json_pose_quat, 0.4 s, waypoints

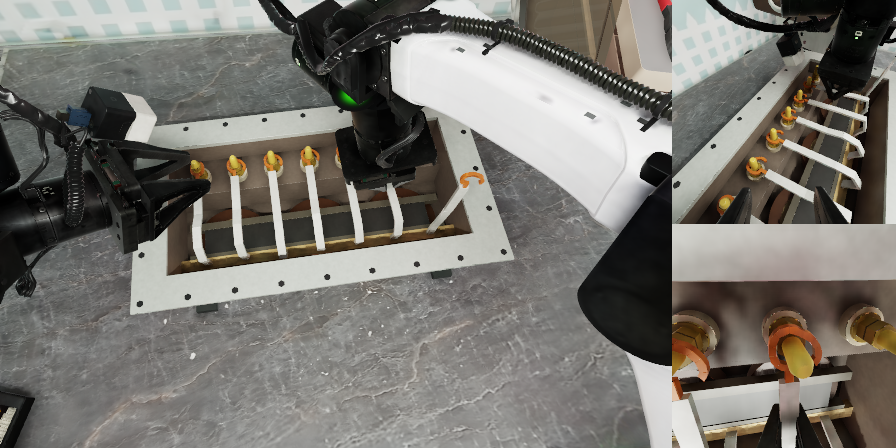R 380 -72 86, 5 -17 -98, 8 -98 17, 9. L 360 156 164, 48 -78 -39, -85 -53 1, 41. Camera 102 23 565, 42 -5 -91, -9 -100 1
{"right": {"position": [0.380, -0.072, 0.086], "rotation": [0.085, 0.995, 0.043, 0.022], "gripper": 0.009}, "left": {"position": [0.360, 0.156, 0.164], "rotation": [0.272, 0.730, -0.402, 0.482], "gripper": 0.041}}

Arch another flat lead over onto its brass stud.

{"right": {"position": [0.382, -0.070, 0.090], "rotation": [0.088, 0.995, 0.047, 0.023], "gripper": 0.000}, "left": {"position": [0.361, 0.156, 0.165], "rotation": [0.272, 0.731, -0.401, 0.480], "gripper": 0.042}}
